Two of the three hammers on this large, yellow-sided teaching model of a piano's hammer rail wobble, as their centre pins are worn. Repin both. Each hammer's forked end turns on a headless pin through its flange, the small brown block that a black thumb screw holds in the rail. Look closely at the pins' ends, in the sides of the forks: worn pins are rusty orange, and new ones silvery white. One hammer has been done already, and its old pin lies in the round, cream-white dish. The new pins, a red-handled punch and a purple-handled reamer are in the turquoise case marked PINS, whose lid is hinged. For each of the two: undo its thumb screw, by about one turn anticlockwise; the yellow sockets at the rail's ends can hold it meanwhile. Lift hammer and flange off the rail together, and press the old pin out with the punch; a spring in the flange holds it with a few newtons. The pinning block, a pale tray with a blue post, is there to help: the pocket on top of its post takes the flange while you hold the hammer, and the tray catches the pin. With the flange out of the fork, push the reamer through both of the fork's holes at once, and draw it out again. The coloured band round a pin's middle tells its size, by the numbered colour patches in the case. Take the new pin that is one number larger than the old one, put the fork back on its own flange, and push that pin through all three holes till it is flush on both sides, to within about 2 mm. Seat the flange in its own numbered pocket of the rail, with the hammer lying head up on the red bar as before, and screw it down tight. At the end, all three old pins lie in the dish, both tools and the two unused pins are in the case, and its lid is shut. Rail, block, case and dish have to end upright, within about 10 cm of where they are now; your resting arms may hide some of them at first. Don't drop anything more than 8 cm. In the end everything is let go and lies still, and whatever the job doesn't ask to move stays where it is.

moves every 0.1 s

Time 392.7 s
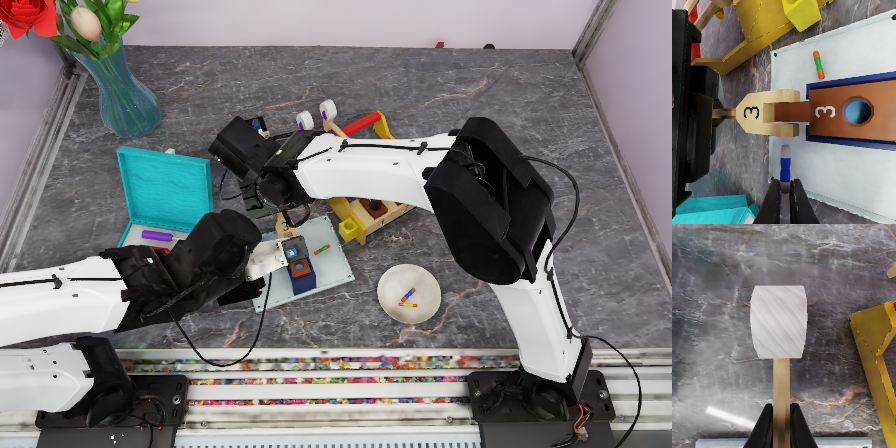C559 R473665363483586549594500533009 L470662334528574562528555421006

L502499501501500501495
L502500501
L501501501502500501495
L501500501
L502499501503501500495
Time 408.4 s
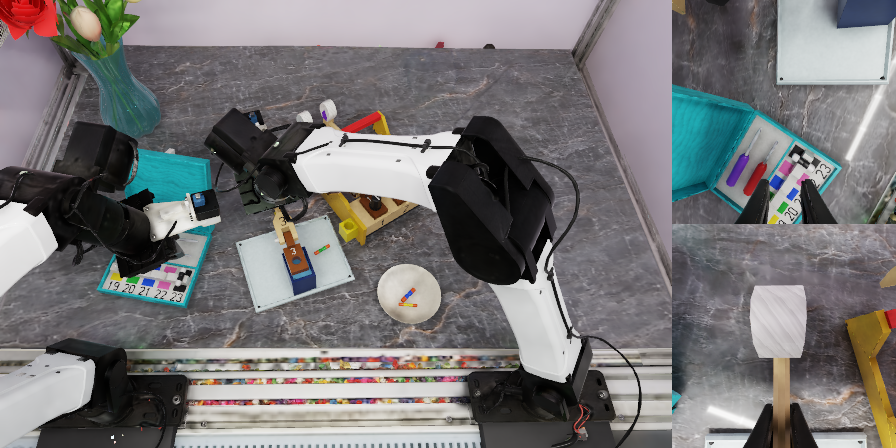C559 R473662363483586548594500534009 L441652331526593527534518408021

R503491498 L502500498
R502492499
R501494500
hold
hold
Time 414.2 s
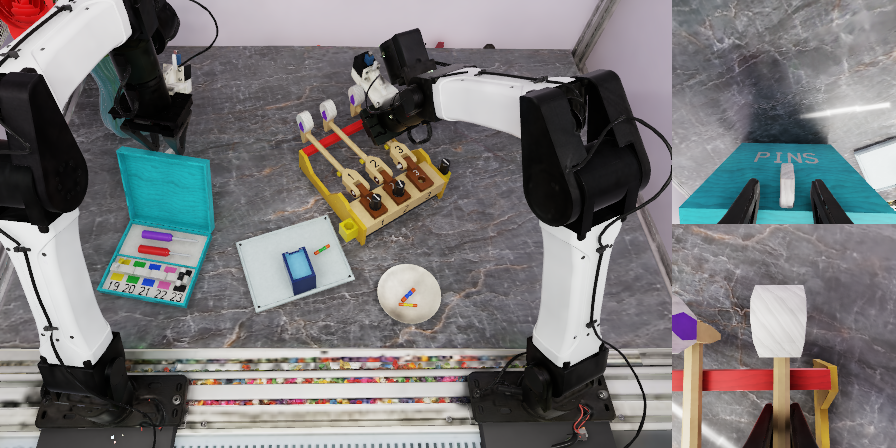C559 R517663400470583547584499555010 L432647372499600490598500481035

R498505501 L500510502497500501500
R498505500 L500503502
R498505500 L500498502
R498505500 L501496502
R498505500 L501496502
R498505500 L501496502
R498505500 L501496502
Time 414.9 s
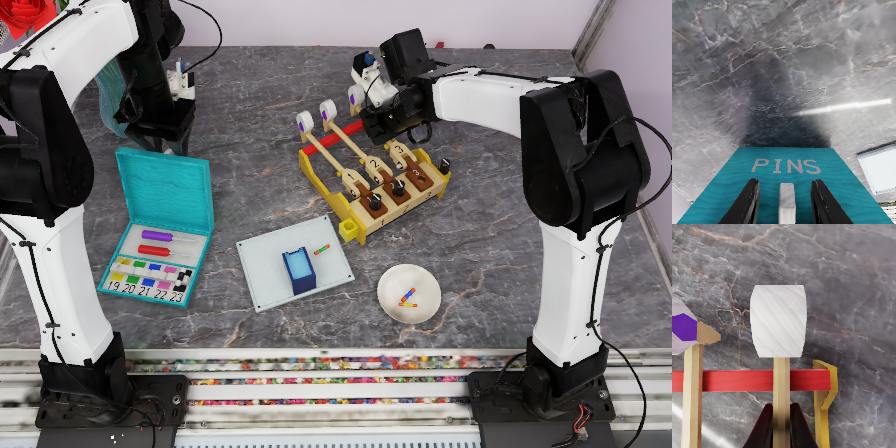C559 R517663401469583547584499555010 L432650372498599487598499481035

R498505500 L501497501
R499504500 L500498500
R499502500
hold
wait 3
R499499500500500500535 L500499500500500500495
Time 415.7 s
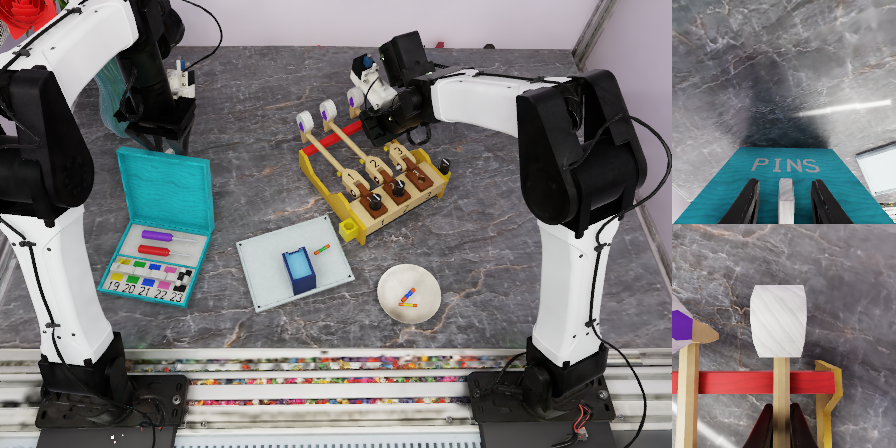C559 R517664401469583547583499556014 L432650373498599488598499481035

R499499500500501500535 L500499500500500500495
R499499500500500500526 L500499500500500499490
L500499500500500499490
L500499500500500500490
L500499500500500500490
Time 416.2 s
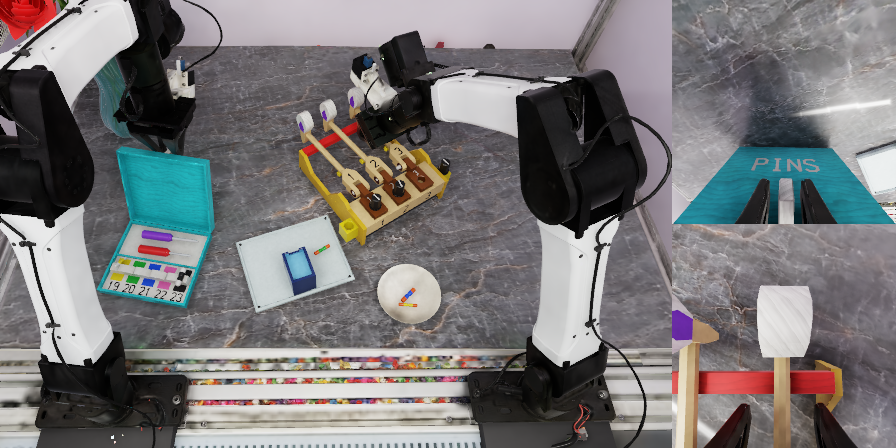C559 R517664401469583547583500556044 L432650373498599487598499481019

L499499500500500500490
L499499500500500500492
L500500500500500500494
L500500500500500500495
L500500500500500500495
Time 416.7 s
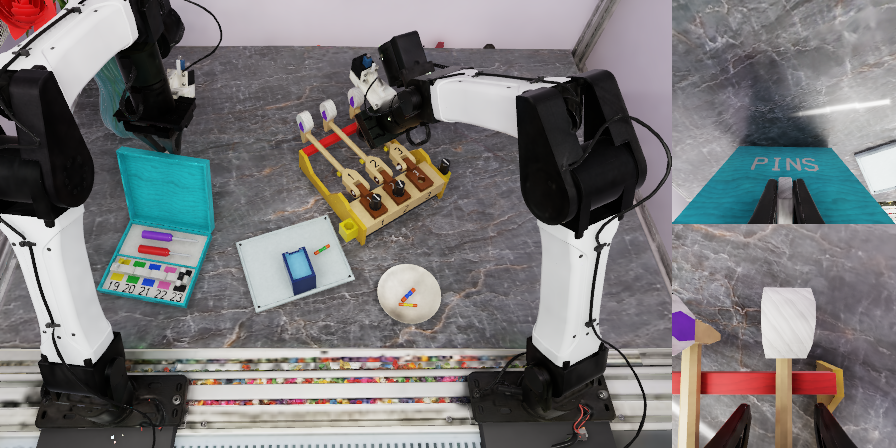C559 R517664401469583547583499556044 L432650373499599487598499481010

L500500500500500500495
R508500488494501496500 L500500500500500500505
R516501476488501493500
R528498458480501487500
R537493444475500483500
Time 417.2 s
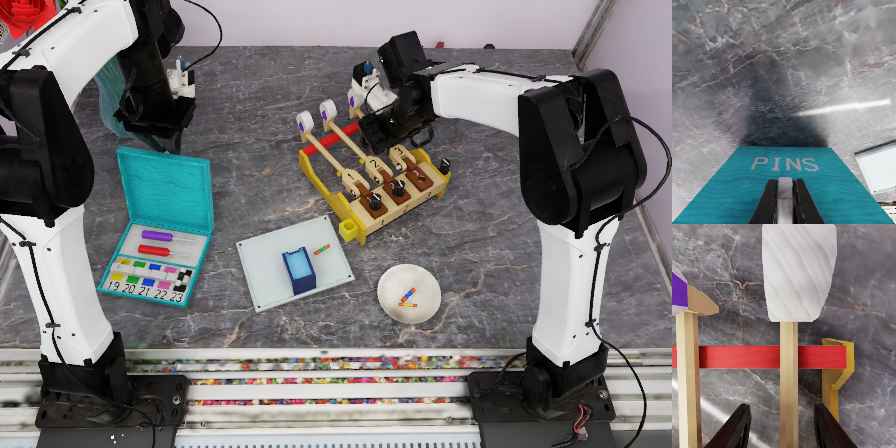C559 R520666394475590536583501556044 L432650373499599487598499481010

R542483441475500482500
R543473442477500482500
R536474452482500486500
R528476469490500490500
R519481482495500494500
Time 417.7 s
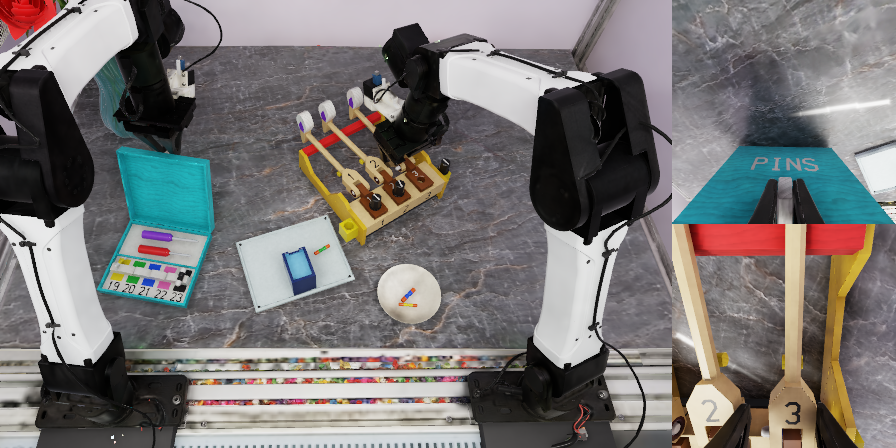C559 R528661380488598515583501556044 L432650373499599487598499481010

R515484489498500496500
R512485493
R511486495
R510486496
R509485496
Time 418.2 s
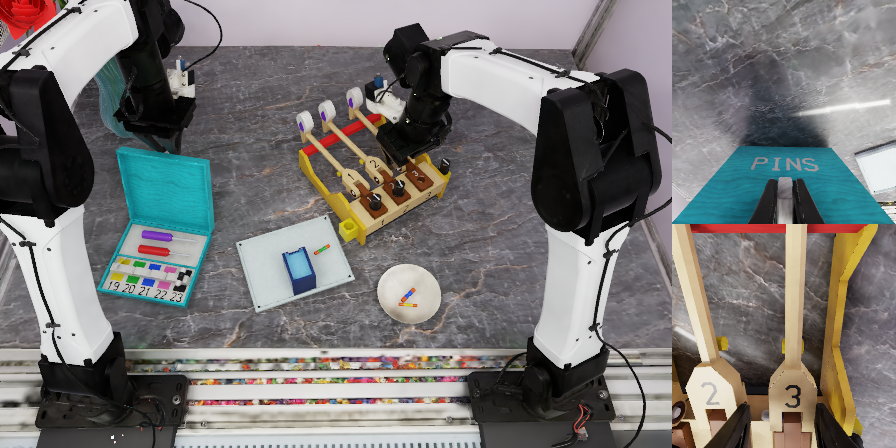C559 R529660378490599512583501556044 L432650373499599487598499481010

R508487498
R506491499
R504497500
R502502499
R500503500
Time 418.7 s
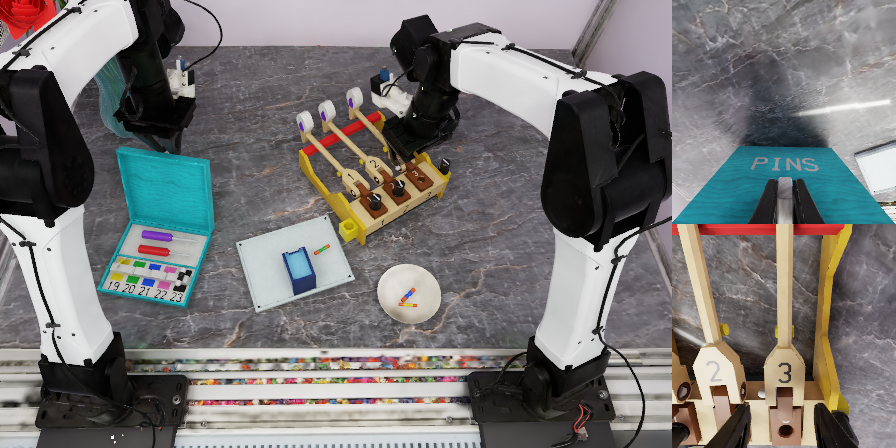C559 R531656378490599514583500556044 L432650373498599487598499482010

R500503500
R499503500
R499503500
R499503500
R500502500
R499502500
R499503500
R500502500
R499507501501500501500 L499497498501501500508
R498511503 L498494495502501500500
R498515502 L497488487505501499500
R499515501 L496483478507501499500
R500516499 L493479465509501498500
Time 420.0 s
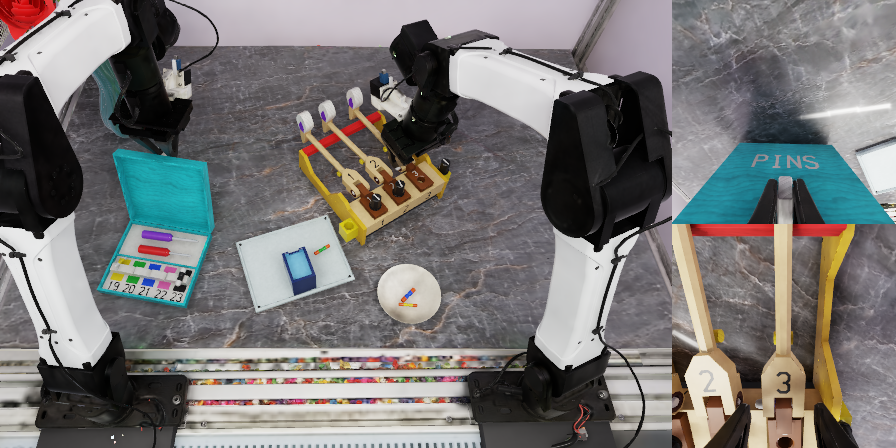C559 R531659379490598516583500556044 L432647369499600492598500481010

R501516497498500499500 L491478457509501498500
R501512498 L491485453510501498500
R500509499 L490491452510501498500
R500509499 L490500453509501498500
R500509498 L491506454508501498500
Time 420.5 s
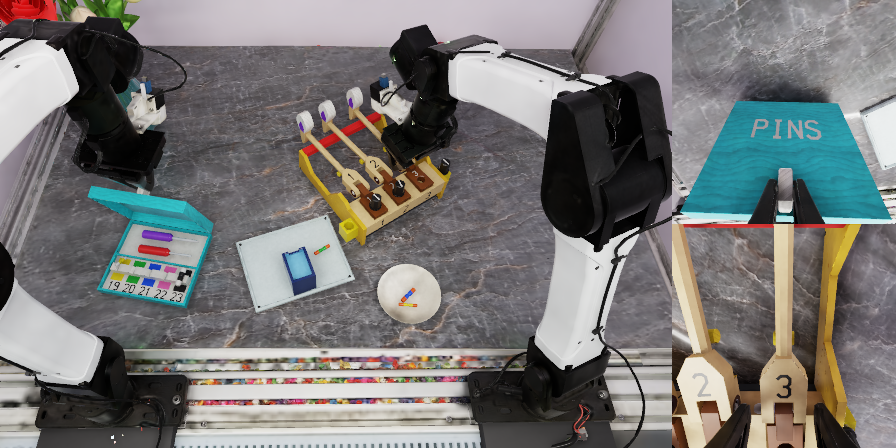C559 R531660378490598515583500556044 L428642349501600504598500481010

R500509498 L491514456507501498500
R500509498 L491520457506501498500
R501509498 L491527461505501499500
R501507498 L492533465505501499500
R501504499 L493539470504501499500
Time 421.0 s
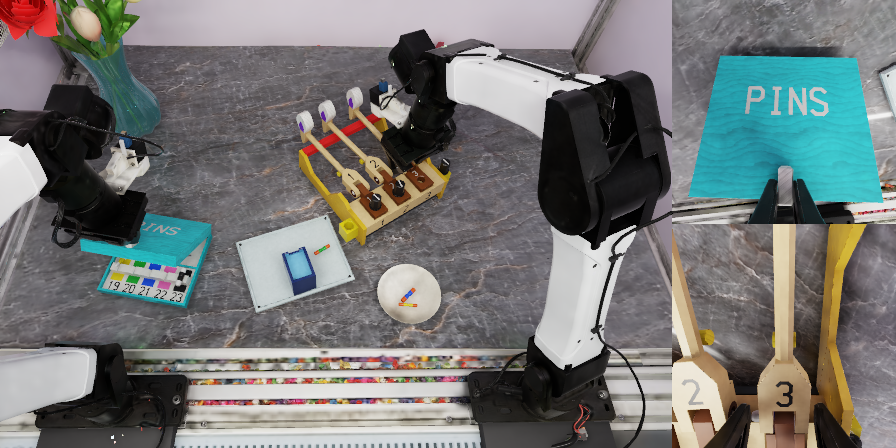C559 R531662378491599514583500556044 L424650331502599512598500481010

L494543474505501499500
L495540482504501499500
L496536488504501500500
L497527492502500500500
L498523492
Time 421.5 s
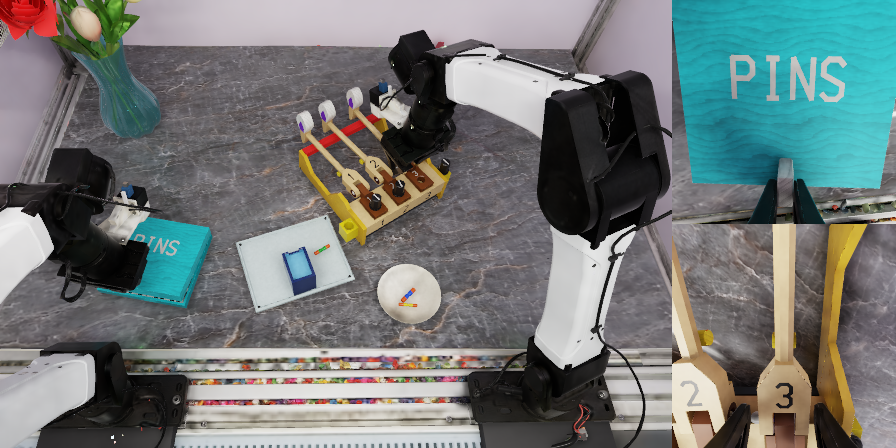C559 R531662378491599514583500556044 L423663322503599513598500481010

L499515496
L499510497
L499507498
L499507498
L499507498
